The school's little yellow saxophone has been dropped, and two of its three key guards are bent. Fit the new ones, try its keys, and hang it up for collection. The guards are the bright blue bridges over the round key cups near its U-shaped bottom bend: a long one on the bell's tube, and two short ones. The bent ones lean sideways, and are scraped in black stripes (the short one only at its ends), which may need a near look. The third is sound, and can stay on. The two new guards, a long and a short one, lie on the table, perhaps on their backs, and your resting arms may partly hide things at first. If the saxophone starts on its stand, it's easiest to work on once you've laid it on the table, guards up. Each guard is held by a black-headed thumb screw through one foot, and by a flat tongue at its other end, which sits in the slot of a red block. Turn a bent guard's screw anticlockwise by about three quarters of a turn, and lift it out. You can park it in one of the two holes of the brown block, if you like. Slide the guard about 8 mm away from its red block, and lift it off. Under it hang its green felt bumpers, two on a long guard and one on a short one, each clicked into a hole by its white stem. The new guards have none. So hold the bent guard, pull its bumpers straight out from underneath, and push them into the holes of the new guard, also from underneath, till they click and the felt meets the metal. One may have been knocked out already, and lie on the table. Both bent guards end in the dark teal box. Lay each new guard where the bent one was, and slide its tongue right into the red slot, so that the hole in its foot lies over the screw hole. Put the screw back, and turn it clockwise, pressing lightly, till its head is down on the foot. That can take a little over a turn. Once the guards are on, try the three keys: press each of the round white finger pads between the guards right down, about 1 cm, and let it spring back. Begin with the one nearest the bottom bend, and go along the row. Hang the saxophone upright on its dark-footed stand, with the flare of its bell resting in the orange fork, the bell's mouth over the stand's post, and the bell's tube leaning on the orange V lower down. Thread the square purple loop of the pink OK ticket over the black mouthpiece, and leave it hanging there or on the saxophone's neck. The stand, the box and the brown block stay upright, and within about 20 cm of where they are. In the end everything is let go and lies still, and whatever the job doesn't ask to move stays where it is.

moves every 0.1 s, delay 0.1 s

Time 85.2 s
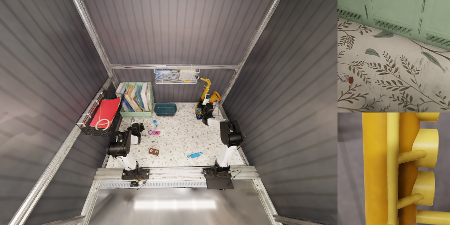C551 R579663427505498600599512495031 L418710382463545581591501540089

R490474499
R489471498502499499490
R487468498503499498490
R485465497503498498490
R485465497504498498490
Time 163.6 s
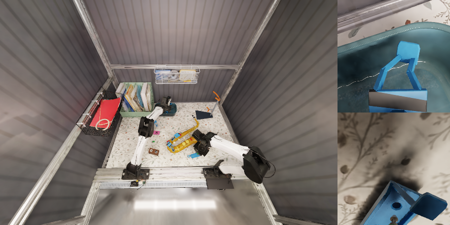C551 R558713315491599493568501427012 L499707437525571566593500464031

R501503500
R502505500
R502506499
R501506500
R499505500
R498504501
R498504500
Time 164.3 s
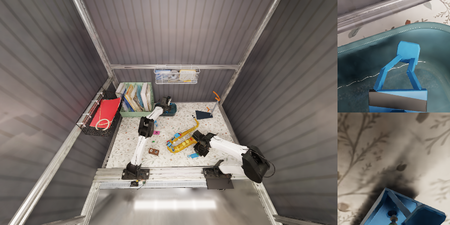C551 R558715315492599493568500427012 L499707437525571566593500464031

R498504500
R499504499
R499504499
R498504499
R498505500
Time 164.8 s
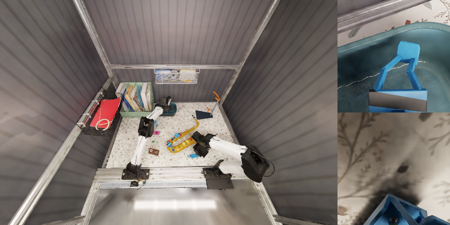C551 R558717314492599493568501427012 L499707437525571566593500464031

R498506500
R499508501
R499508501
R500500500
R500500500
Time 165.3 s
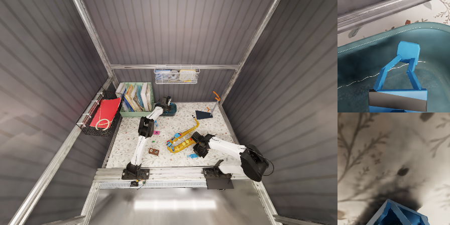C551 R558718314492599493568500427012 L499707437525571566593500464031

hold
hold
R499500501501500500514 L500499500500500500515
R499500501501500500511 L500499500500500500515
R499500501500500500509 L500500500500500500514
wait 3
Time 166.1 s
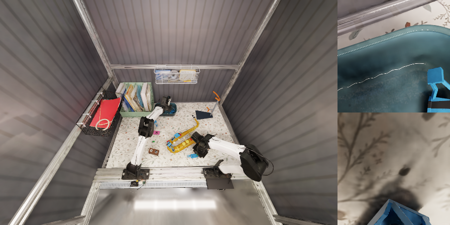C551 R558718314492599493568500427023 L499706438526570566593500464045

hold
hold
R500490501
R500480501
R502466501500502501500
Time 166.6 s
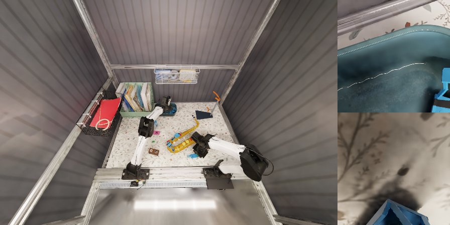C551 R558718314493599493568500427023 L499706438526570566593500464045

R503455502501504502500
R505461499500504501500
R513475497496511502500
R519489496493517503500
R522495496493523505500
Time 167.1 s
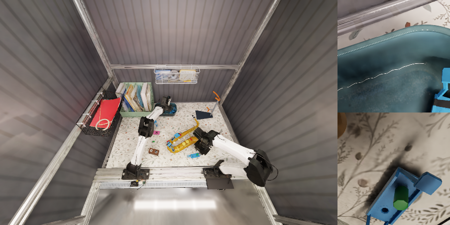C551 R559706317490599495563503422023 L499706438526570566593500464045

R518497496494523507500
R515499493494521507500 L499486497
R511500493495518507500 L498474495
R508500493496515506500 L498464494
R503500493496510505500 L499463498
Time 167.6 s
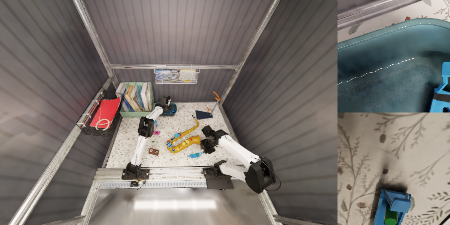C551 R567705318483598495538502407023 L499705436525572565593500464045

R502499494497509505500 L500463499503500499500
R502500495497508504500 L499470498
R503500495497508504500 L499477497
R502500495498507504500 L499479498
R501499494498506504500 L499479498
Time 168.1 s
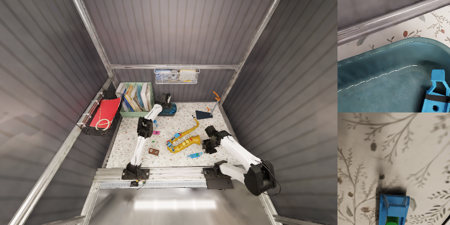C551 R569705318479598496527501404023 L498695436526571566593500464045

R500499494498505504500 L499481499
R500499495498504503500 L499482498
R500500495498504503500 L499481499
R500500494498504503500 L499480499
R499500494498504503500 L499482500
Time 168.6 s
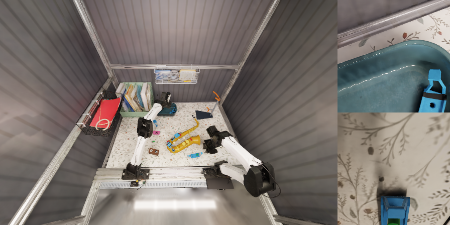C551 R570705318477597497521501402023 L498691435525571565593500463045

R499499495498503503500 L499485500
R498499495498502503500 L499490500
R498500495498501502500 L499491500
R498500495 L499491501
R498500496 L499491501
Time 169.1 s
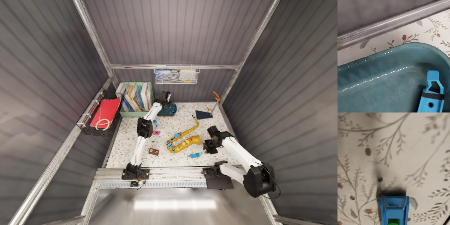C551 R571705317476597496519501402023 L498690435525571565593500463045

R499499497 L500490501
L500493501
L500495501
L500497501
hold
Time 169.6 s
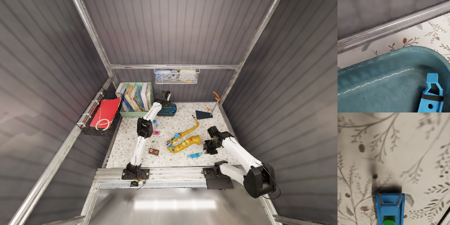C551 R570705316475597495518500402023 L498687435525570566593501464045

hold
hold
hold
R496508501501500500520
R493514502501499500520
R493514503501499500511
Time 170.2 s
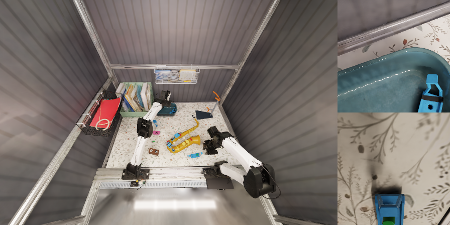C551 R570706316475597495518499402037 L498687435525570567593501464045

R493513506
R494512507
R494513506
R495510505
R495509506
